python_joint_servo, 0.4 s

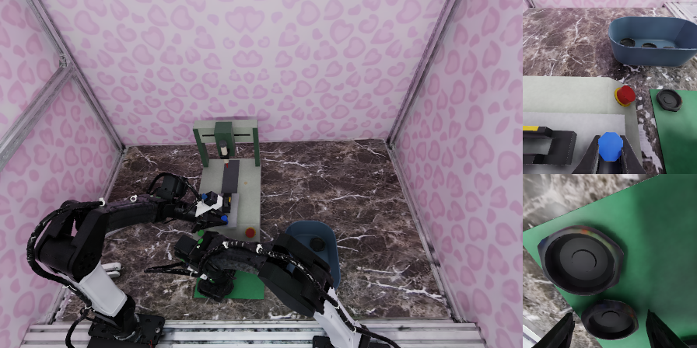R joints 69 121 88 -58 1 -6, 136 58 22, -1 -3 -100, 97 -26 0, 64. L joints -13 97 49 -8 54 52, 313 86 96, 11 -87 -48, -99 -12 0, 19. Camera -123 -116 898, 62 10 -78, 12 -99 -3
right.servo_j([1.206, 2.117, 1.535, -1.014, 0.019, -0.100])
right.gripper.move(0.064)
left.servo_j([-0.233, 1.699, 0.853, -0.142, 0.946, 0.902])
left.gripper.move(0.019)

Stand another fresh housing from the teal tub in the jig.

right.servo_j([1.185, 1.996, 1.548, -1.146, 0.016, -0.038])
right.gripper.move(0.065)
left.gripper.move(0.013)
